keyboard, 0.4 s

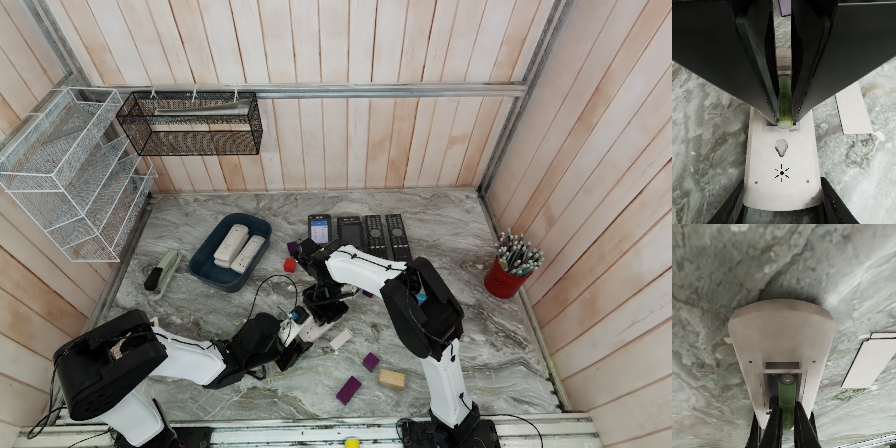R -47 856 399, -18 97 -15, 65 0 -76, 9. L -92 878 365, 60 63 49, 63 0 -78, 49. Camera 891, -1 77 64, 100 1 0

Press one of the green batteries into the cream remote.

R> d6 w2 x5 L> x7
